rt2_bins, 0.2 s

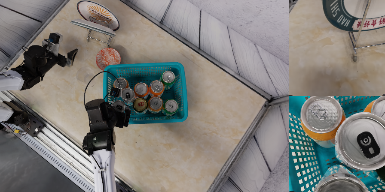R 297 -35 143, 54 20 -82, 36 -93 1, 78. L 382 336 85, 87 13 -48, 11 -99 -6, 88. Camera 277 -188 960, 15 11 -98, 59 -81 0

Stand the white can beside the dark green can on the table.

0 128 128 128 128 128 128 29 128 128 128 128 128 128 0
